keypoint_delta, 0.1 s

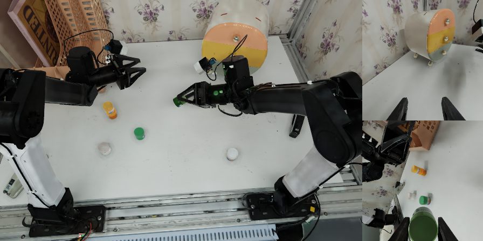R 5 582 443, -90 39 18, 43 81 41, 35. L -143 559 561, 84 15 51, 52 2 -86, 43. Camera 718, -1 85 53, 100 1 0

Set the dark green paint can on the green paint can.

R460489477529576486541543501 L464489520492518517476522517
